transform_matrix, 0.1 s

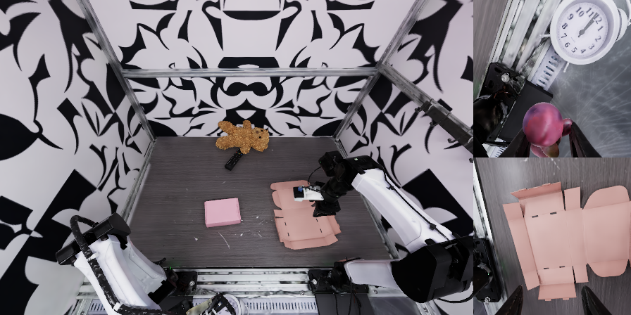R 219 -230 168, -6 19 -98, 99 -9 -8, 60. L -93 190 126, 12 -5 -99, -87 -49 -8, 40. Camera -48 65 802, 62 -1 -78, -1 -100 0
right matrix: 0.104 0.993 -0.062 0.219 0.978 -0.091 0.190 -0.230 0.183 -0.080 -0.980 0.168; gripper: 0.060
left matrix: 0.486 -0.865 0.120 -0.093 -0.868 -0.495 -0.050 0.190 0.103 -0.080 -0.991 0.126; gripper: 0.040

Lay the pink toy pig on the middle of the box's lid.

right matrix: 0.105 0.992 -0.063 0.219 0.978 -0.091 0.190 -0.230 0.182 -0.082 -0.980 0.168
left matrix: 0.415 -0.897 0.149 -0.060 -0.904 -0.426 -0.044 0.158 0.103 -0.117 -0.988 0.140; gripper: 0.036
